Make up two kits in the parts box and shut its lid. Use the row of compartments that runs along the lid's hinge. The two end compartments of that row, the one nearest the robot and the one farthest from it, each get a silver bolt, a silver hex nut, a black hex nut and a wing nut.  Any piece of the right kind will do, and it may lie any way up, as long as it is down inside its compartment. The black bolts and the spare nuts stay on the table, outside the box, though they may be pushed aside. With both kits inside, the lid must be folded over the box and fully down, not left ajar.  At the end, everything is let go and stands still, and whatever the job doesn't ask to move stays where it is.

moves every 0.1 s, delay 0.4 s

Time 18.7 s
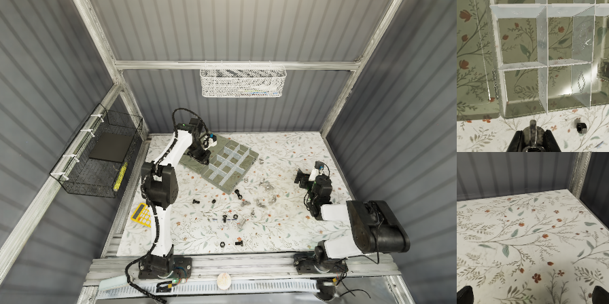C550 R602693379518528594598501481094 L476691387528596507576482438019

L509537510504499499490
L509530511505499499490
L510524511504499499490
L509513508504499499490
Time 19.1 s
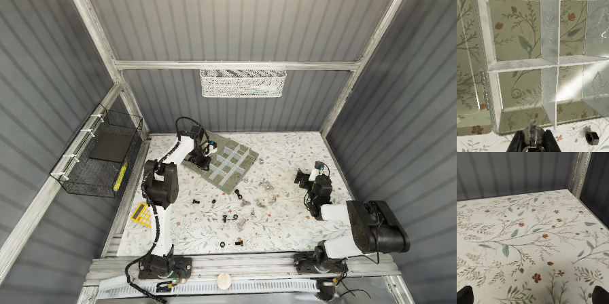C550 R602693379518528594598501481094 L475705386527596503576480438019

L506508504
L505501502
L505497503
L504498501
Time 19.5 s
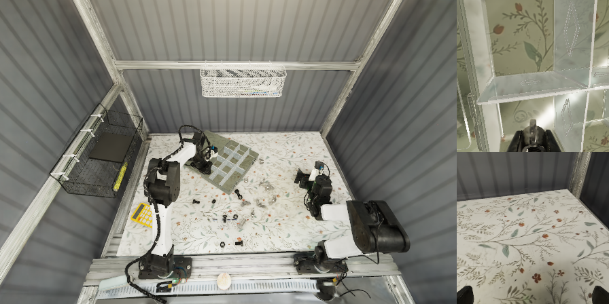C550 R602693379518528594598501481094 L476714388528596506576481438019

L504498500
L503498500500500500514
L502498500500500500509
L501498500500500501507
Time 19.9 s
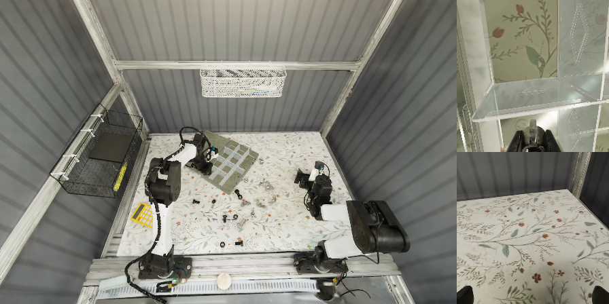C550 R602693379518528594598501481094 L477715388529596507576482438019

hold
hold
L499498501
L496486500
